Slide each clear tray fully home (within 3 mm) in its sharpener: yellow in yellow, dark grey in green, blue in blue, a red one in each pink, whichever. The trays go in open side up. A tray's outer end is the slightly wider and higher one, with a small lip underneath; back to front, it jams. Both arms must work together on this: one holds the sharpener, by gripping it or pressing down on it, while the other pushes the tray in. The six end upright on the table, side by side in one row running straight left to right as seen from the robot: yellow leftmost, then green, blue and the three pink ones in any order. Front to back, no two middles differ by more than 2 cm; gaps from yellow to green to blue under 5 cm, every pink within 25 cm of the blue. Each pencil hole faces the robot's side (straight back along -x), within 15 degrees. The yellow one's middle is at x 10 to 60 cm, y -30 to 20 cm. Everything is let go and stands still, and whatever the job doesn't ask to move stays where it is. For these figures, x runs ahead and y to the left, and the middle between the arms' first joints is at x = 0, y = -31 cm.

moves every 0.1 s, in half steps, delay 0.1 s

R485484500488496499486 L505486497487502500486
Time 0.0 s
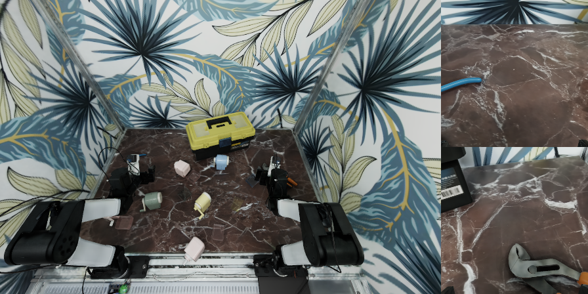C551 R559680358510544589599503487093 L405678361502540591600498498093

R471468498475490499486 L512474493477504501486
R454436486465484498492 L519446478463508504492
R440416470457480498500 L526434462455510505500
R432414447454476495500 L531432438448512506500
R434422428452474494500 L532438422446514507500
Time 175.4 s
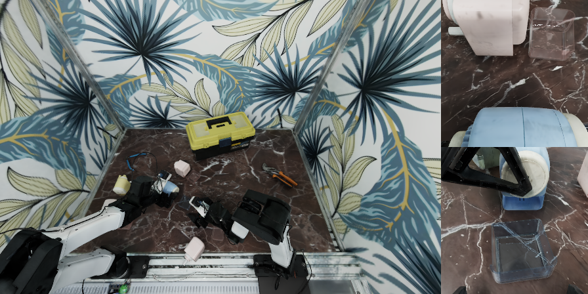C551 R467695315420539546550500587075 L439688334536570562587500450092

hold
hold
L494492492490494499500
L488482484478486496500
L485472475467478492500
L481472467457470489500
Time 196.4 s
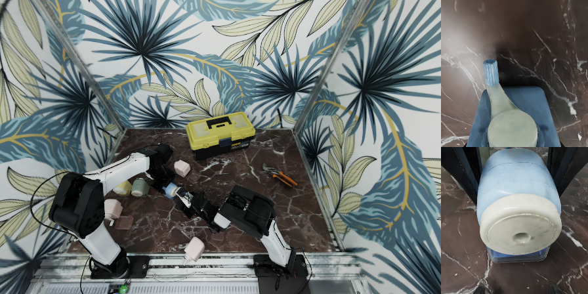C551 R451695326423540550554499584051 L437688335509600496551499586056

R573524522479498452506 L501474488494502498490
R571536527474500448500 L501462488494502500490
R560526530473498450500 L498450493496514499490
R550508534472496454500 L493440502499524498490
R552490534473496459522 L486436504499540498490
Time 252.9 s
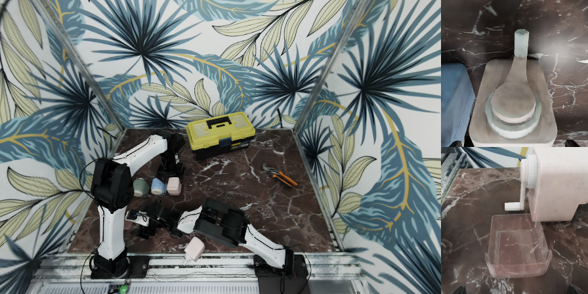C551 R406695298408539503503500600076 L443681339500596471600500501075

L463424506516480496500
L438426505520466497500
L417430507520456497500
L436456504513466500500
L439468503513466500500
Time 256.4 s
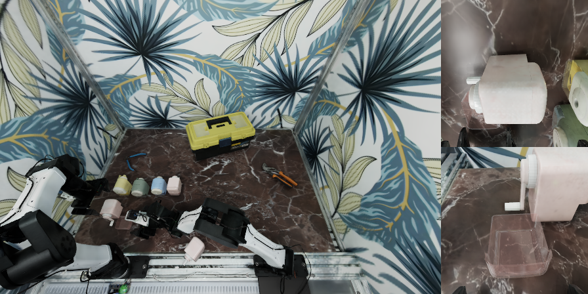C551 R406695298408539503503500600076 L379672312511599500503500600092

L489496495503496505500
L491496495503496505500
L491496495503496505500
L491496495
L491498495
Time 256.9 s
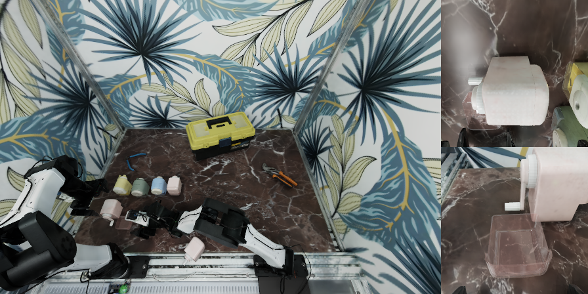C551 R406695298408539503503500600076 L378671311510599500501500600092

L494500498
hold
hold
hold
hold
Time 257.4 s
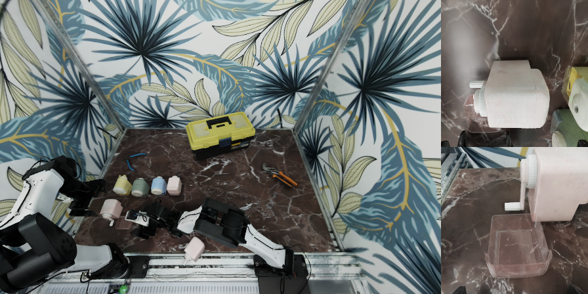C551 R406695298408539503503500600076 L377671311508600501500499600092

hold
L499524510503500503500
L498548520507498504500
L503568518505498504500
L505572518505498504500
L506564516
L504556514502502501500
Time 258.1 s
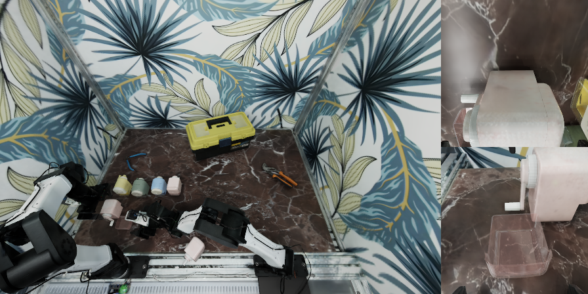C551 R406695298408539503503500600076 L378681310508600502498498600092

L501540511
L502532507498502499500
L505520504
L506512502
L504508501
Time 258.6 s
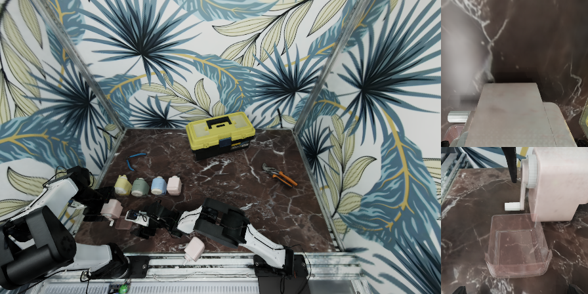C551 R406695298408539503503500600076 L379687311507600502498498600092

L504508501
L504508501
L504508501
L504508501497502497460
L504508499497502497460
L504506501499502498460
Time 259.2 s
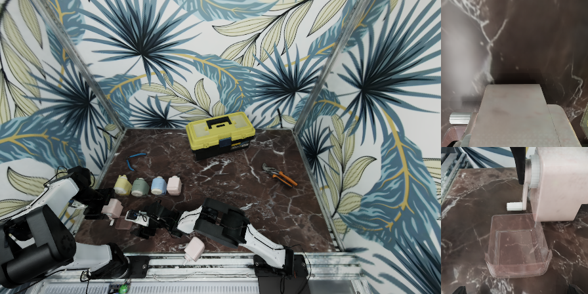C551 R406695298408539503503500600076 L379688311507600502498498600077

L504506501499502498460
L504506501499502498460
L504506501
L503498497497512497490
L502490492495520496490
L501480488495536496490
L499468483495548496490
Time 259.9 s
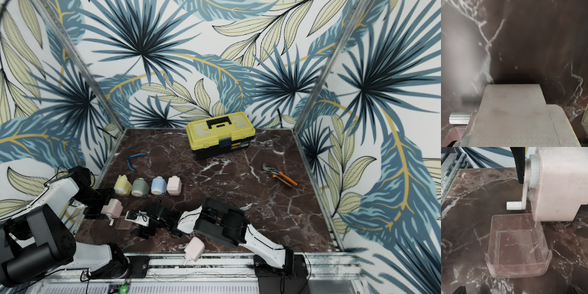C551 R406695298408539503503500600076 L379688311507600501503499600078

L497462482497552497490
L491458487501554498490
L487460488500552500490
L485460487502550501490
L484462489502550501490
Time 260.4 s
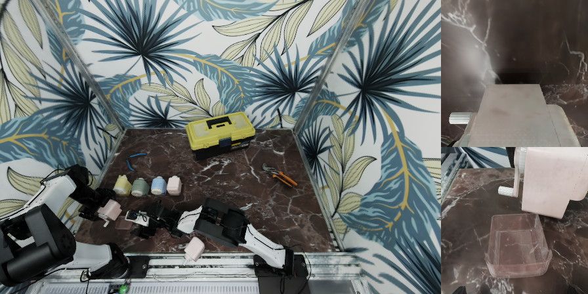C551 R406695298408539503503500600076 L379685308509600496532501595078

L486464490504550501490
L486466490504550501490
L486466490504550501490
L484466489504550501490
L484466491506550502490
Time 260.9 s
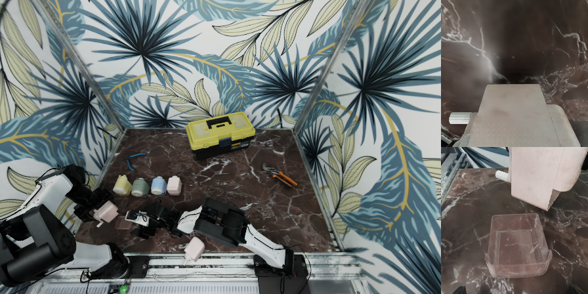C551 R406695298408539503503500600076 L377682306508599493557501582078

L484468491506550502490
L486468492506550502490
L486468492506550502490
L483470493508548502490
L483472493508548502490
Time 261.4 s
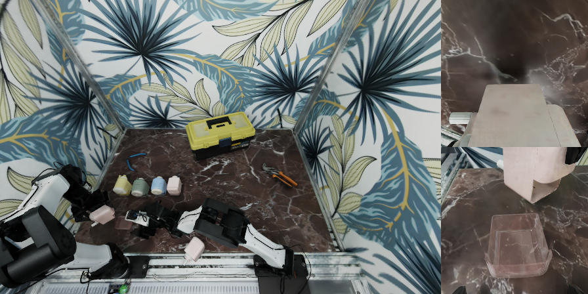C551 R406695298408539503503500600076 L375681304507599491578500562078

L483472493507550504490
L485474494505550504490
L486476492505550504490
L486480492506548502490
L486484492506548502490
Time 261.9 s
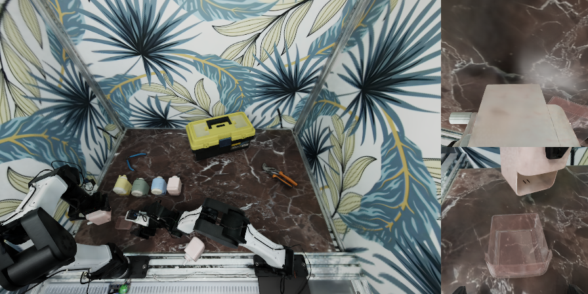C551 R406695298408539503503500600076 L373680303504599490593500538078

L486488490506550502490
L488494490506550502490
L488500490506548502490
L488504492508544502490
L490506493508534502490
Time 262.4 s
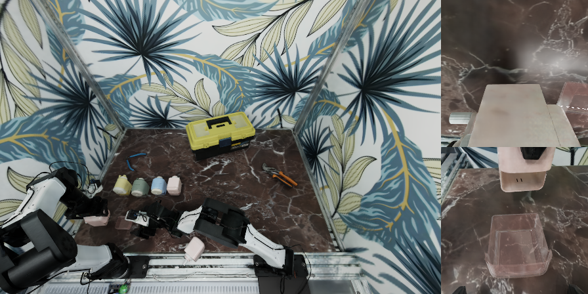C551 R406695298408539503503500600076 L372681301502599489599500510078

L493506494506526502490
L494508498506516502490
L493512502508510502490
L493512504508506502490
L492512506508502502490
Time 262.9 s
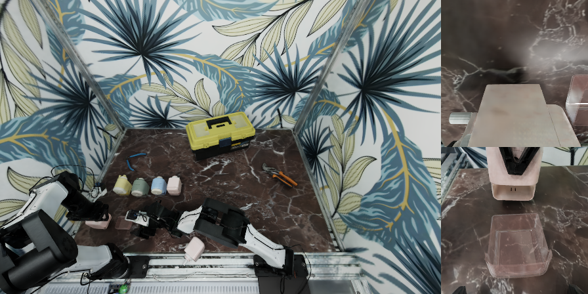C551 R406695298408539503503500600076 L372685299501599489600499498078

L491508508507502504490
L494508507506500502490
L494508505
L494510505
L496510505
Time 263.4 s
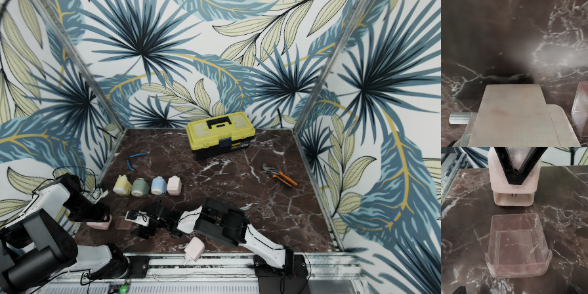C551 R406695298408539503503500600076 L371687299500600490600500497078

L496510505
L496508505
L496508505
L497508503
L497508503
L498508501
L498508501
L498508501
L498508501
L498506501502500501516
L498506501502500501516
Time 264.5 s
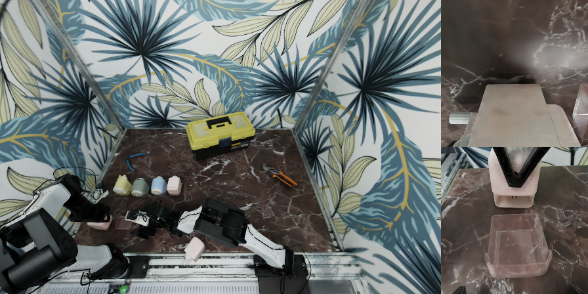C551 R406695298408539503503500600076 L371688299500600490600500497078

L502476501501498498515
L507442498499494496500
L506412500499476498500
L506394500501460498500
L507414498502450499500
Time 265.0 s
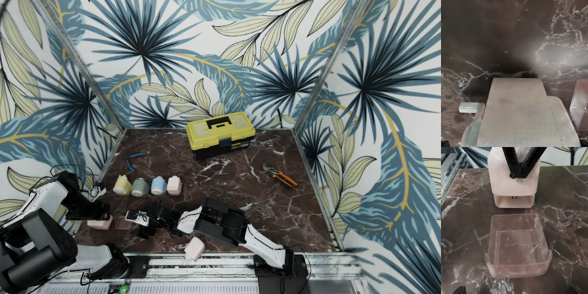C551 R406695298408539503503500600076 L370683300499600490600501501092

L507440496504448499500
L511464493503446497500
L509470497503446497500
L506470502507444498500
L503472505507444498500
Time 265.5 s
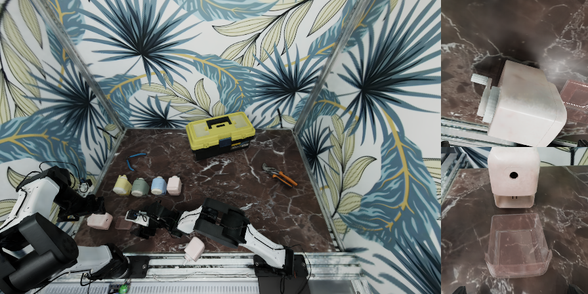C551 R406695298408539503503500600076 L370676300501600490595502530092

L503474503507444498500
L503474503507446498500
L503476503505446497500
L501476502505446497500
L501478504505446497484
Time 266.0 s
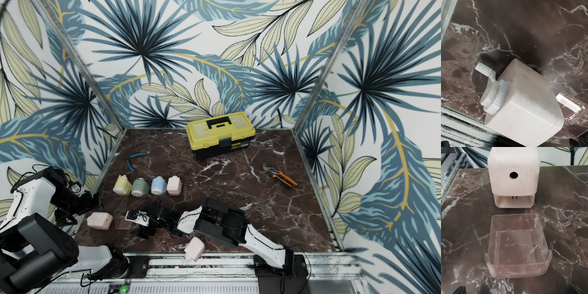C551 R406695298408539503503500600076 L369674300503600492581502558092

L501478504505446497484
L503480505503446497491
L501480504503444497500
L501480502504444495500
L501482502502444494500
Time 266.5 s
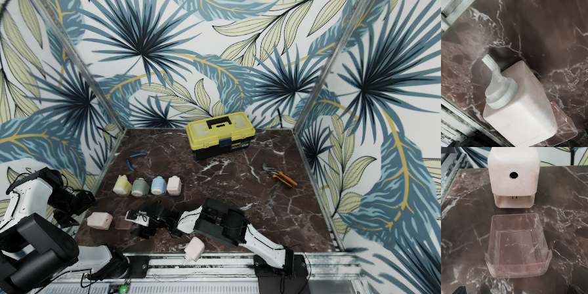C551 R406695298408539503503500600076 L369674300505600495560501580077

L501482502502446494500
L501482502501446496500
L501482502501446496500
L501482502501446496500
L501482502502446494500
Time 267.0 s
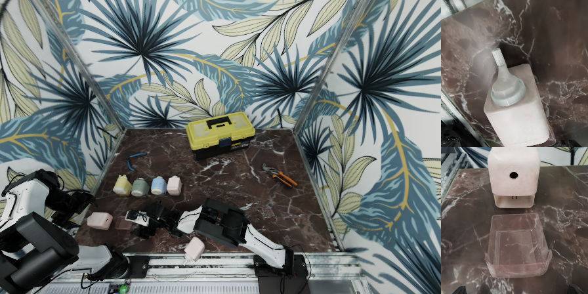C551 R406695298408539503503500600076 L368674299508600496533501594077

L499482502502448494500
L499482502501456496500
L499482502501466496500
L501482502501478496500
L501482502501486496500
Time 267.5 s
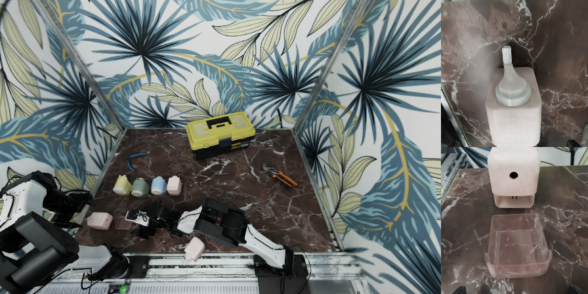C551 R406695298408539503503500600076 L367674299510600498508501600077

L504484501501492496500
L504484501501494496500
L504484501501494498500
L502486501
L502492499
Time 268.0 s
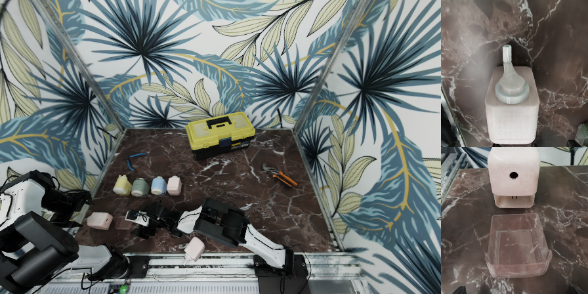C551 R406695298408539503503500600076 L367672300510599499504500600077

L502496499
hold
hold
hold
hold
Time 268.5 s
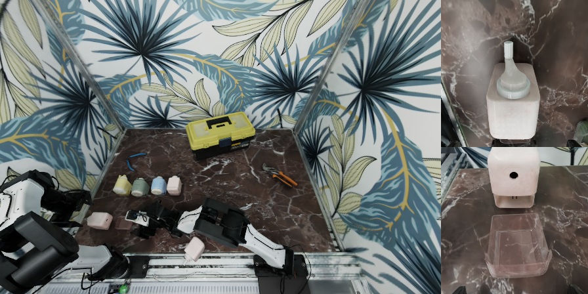C551 R406695298408539503503500600076 L368672299511599499503501600077

L498524508505502504500
L498546514508502507500
L499546512508502507500
L503550509507504506500
L503546511507504506500
L508548509505504506500
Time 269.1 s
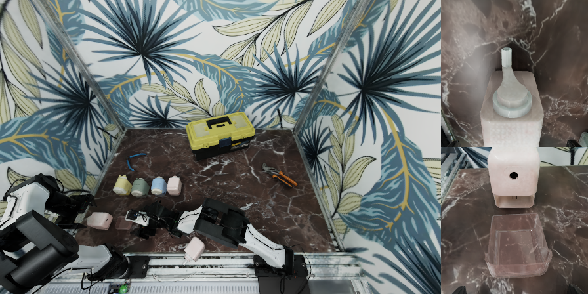C551 R406695298408539503503500600076 L368678300511599500503500600077

L506536508505504506500
L504530507503502503500
L503528505
L508530502
L510530501
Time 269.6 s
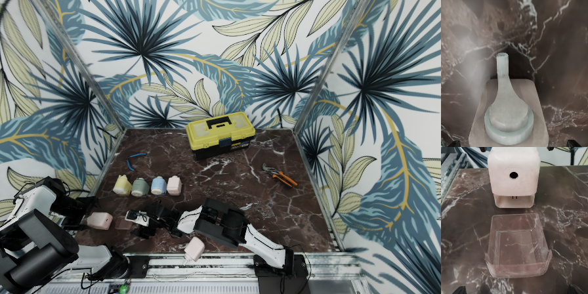C551 R406695298408539503503500600076 L369684300510599501503499600077

L508524502
L508522500500504500500
L509524498
L511524497
L511520497499504498500
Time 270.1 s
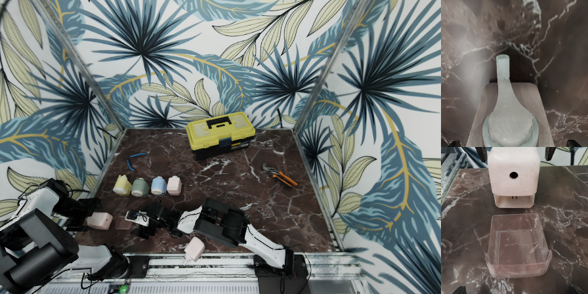C551 R406695298408539503503500600076 L370686299510599501503499600077

L509516498
L509514498
L509514498
L509514498
L509514498
L509514498498504499460
L506512500498504499460
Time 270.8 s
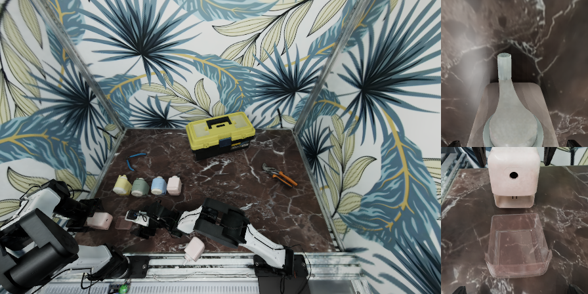C551 R406695298408539503503500600076 L371687299511599500503499600068

L502508501498502499460
L502508501498502499460
L502508501498502499460
L502508501500502500460
L500506500
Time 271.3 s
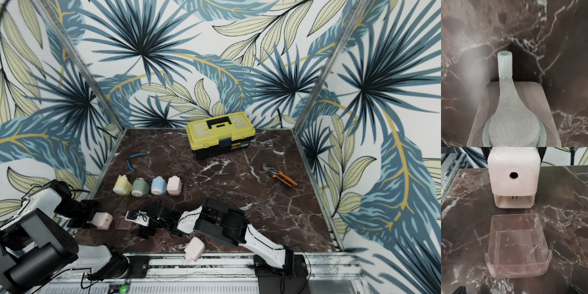C551 R406695298408539503503500600076 L371688299511599500504500600053

L500508500
L500506500
L502508501
L500506500
L500508500
L502508501
L500506500
R492508500499492498500 L500506500
R483514501499484498500 L500508500
R474516503499484498500 L502508501
R473524507499488498500 L502508501
R487534502498492493500 L502508501
R492534498498494493500 L502508501
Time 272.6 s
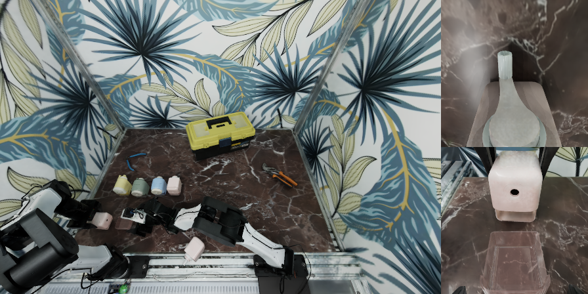C551 R401694299407537498498500600076 L371688299511599500504500600053

R492528498499496496500 L500508500
R492522498 L500506500
R496520499 L502506501
R499518498 L502506501
R499518498 L500506500
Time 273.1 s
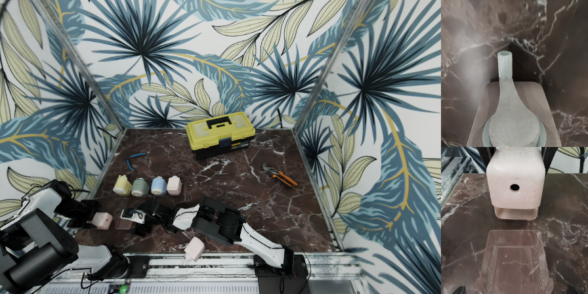C551 R400695299407538497497500600076 L371688299511599500504500600053

R499518498 L500506500
R499518498 L500506500
R499516498499498498460 L502506501
R499512498499498498460 L500506500
R498506499501500498460 L502508501
R500504500501500498460 L500508500
R500504500501500498460 L502506501
